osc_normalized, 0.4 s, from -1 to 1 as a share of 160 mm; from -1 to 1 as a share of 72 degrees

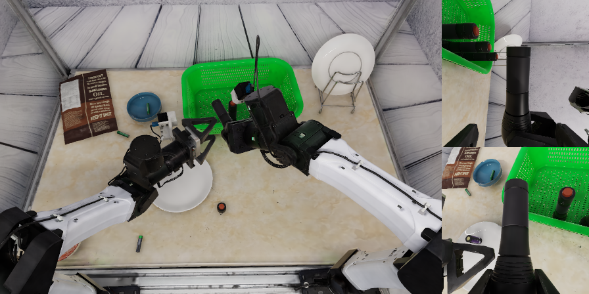R 346 -59 213, 57 45 -69, 35 -89 -29, 36. L 351 -6 217, 59 -81 -6, 2 -6 100, 67. Camera -24 -5 800, 49 -3 -87, -8 -100 -1

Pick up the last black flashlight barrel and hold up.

[0.003, 0.002, 0.005, 0.002, -0.002, 0.000, 1.00, 0.000, -0.004, 0.001, -0.001, -0.002, -0.002, -0.57]
